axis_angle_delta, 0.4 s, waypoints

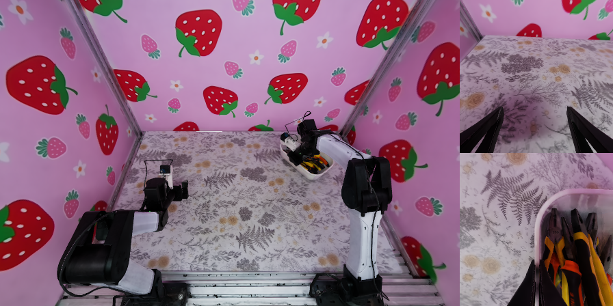R 515 -231 62, 33 13 -93, 59 -80 10, 7. L 388 296 73, 86 -6 -51, -5 -100 5, 93. Camera -49 63 797, 64 0 -77, -1 -100 -1

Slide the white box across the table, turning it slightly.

right position: -4.5 5.6 0.5; rotation: 0.53 0.36 -0.77 8.6; gripper: 0.0
left position: 0.0 0.0 0.0
